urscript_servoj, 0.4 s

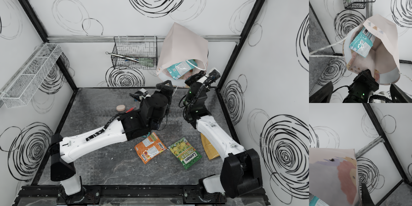R joints 16 80 62 31 41 24, 435 -289 419, 89 -42 18, -27 -80 -53, 4. L joints -67 104 104 -10 -46 -97, 319 -118 413, 93 -35 -13, 12 -4 99, 87. Camera -128 -61 879, 64 0 -77, -1 -100 0
servoj([0.2837, 1.3955, 1.0876, 0.5477, 0.7121, 0.4198]) # right
rq_move(245) # right
servoj([-1.1749, 1.8132, 1.8111, -0.1778, -0.7978, -1.7007]) # left
rq_move(17) # left

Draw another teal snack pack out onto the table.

rq_move(251) # right
servoj([-1.0668, 2.0164, 1.9944, -0.1304, -0.6840, -1.6524]) # left
rq_move(15) # left
